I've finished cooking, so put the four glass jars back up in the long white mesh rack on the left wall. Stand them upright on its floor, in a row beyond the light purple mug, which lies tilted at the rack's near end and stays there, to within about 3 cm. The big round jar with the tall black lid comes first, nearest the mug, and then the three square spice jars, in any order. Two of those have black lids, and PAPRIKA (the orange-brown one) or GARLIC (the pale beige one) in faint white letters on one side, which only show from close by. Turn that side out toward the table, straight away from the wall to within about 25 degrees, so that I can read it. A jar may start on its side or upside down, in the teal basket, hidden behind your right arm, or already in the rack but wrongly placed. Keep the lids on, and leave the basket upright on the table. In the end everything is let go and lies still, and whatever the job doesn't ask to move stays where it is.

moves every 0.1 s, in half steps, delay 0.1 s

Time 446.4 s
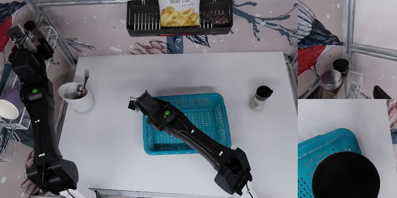C562 R485725350488577562536445575043 L384650390467505594594497533061

R423412541540524553490 L509494487498492500500
R409420540542528559490 L513490485496492500500
R396432533540528561490 L517484483496494500500
R394442527538528564490 L513474479498494500500
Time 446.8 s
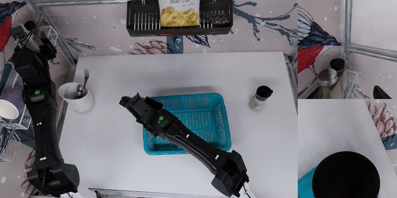C562 R473720351481566573554445564043 L389649388466506594594497534061

R396442529537530566490 L510460477502494502500
R406444528537534570490 L512450473506492502500
R410440530537536574490 L514446469510492503500
R415452524535536574490 L518458467510494503500
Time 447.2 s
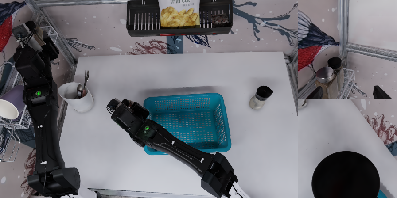C562 R460723350478557579568451555043 L392646385466507594594497534061

R419462518533534572490 L514470467510494503500
R427474513533536572490 L514494471506494502500
R435480510531538572490 L512510477504492502500
R447488510531538572490 L513516483502492502500
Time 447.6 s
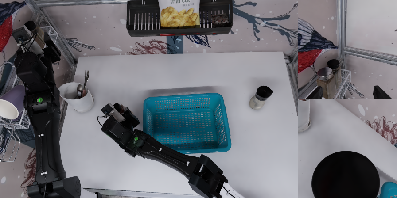C562 R447731348478545587584464540043 L397643379466504594594497534061

R457494509529540572490 L509514485504494502500
R473474514526532562490 L501502488506494502500
R485476515524532557490 L497496490506492502500
R493474515523528551490 L498492494506494502500
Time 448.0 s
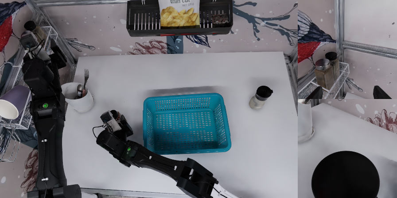C562 R442740346482537591594478528043 L400646376466505594594497534061

R497482514521528549490 L500494496506494502500
R497490510519524543490 L498498496504494502500
R499488508516520535490 L494496498504494502500
R498486506516516529490 L494496500504494502500
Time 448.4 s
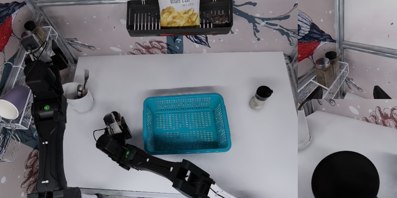C562 R441744346486531594598488519043 L401646375466505594594497534061

R501478508514514527490 L494496500504496502500
R501476508514514525490 L494498500
R501478508514512525490 L496496500
R501482508514512523490 L496494502
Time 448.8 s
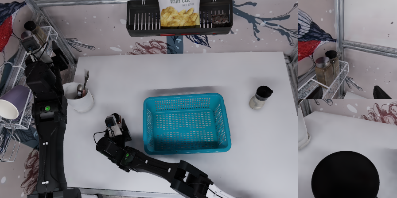C562 R441746345488530595598491516043 L401647375466505594594497534061

R501484508513512521490 L496494502
R501482508511510521490 L496496502
R501474508511510519490 L494496502
R501466510511508521490 L494494502
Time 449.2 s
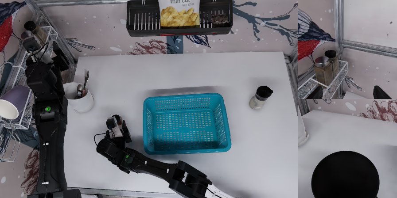C562 R441749345489529595599492514043 L402647375466505594594497534061

R501462510513508519490 L494492502
R501462510513508519490 L492492503
R501462510511508519490 L494494502
R499464508511506517490 L494498502
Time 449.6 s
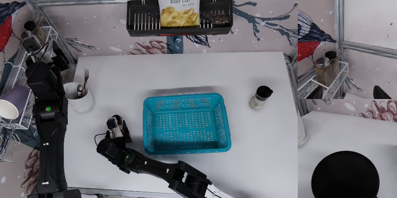C562 R442749345490528596599493513043 L401646375465503594594497535061

R497466508509504515490 L496502502
R496470506507502514490 L498504504
R496474504505502510490 L498506504
R496482502502500506490 L500508504
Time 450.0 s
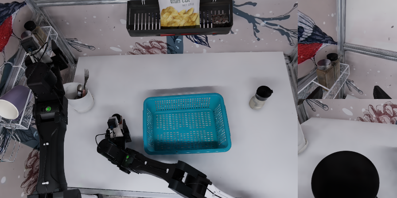C562 R442747346490524597599497511043 L401645374464502593593496536061

R498484502 L500508504
R498486502 L500508504
R498488500 L500506504
R498488500 L500504504
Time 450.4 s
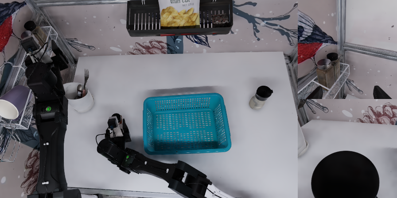C562 R442746346490523597599499510043 L401646375464502593593497536061

R498488500 L500504504
R498488500 L500504504
R498490500 L500504504
R498490500 L500504504
R498490500 L500504504
R498490500
R498490500
R498490500
R498490500
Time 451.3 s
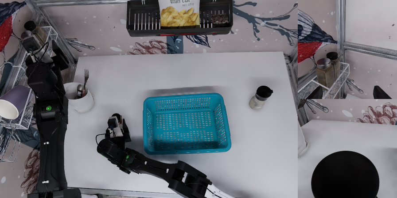C562 R442746346490523597599498510043 L401647375464503593593497536061

R498492500
R498494500
hold
hold
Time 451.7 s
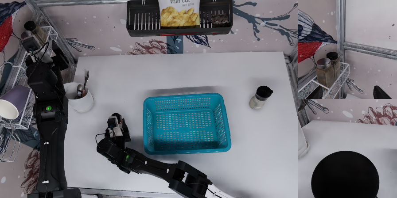C562 R442745346490524597599499511043 L401647375464503593593497536061

hold
R498502502502500504490 L504498496500504500525
R496506502502500506490 L508498493500506500525
R496522502502500506490 L511502487500508502513
R498538500 L513506479498512502500
